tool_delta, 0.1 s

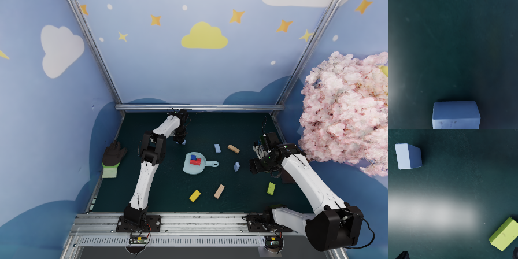R 328 723 350, -2 98 20, 99 -1 13, 77. L -81 850 610, 2 100 8, 16 -8 98, 28. Camera 869, 1 77 64, 100 -1 0

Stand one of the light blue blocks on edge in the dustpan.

R500500500500500500501 L499500477500500500490
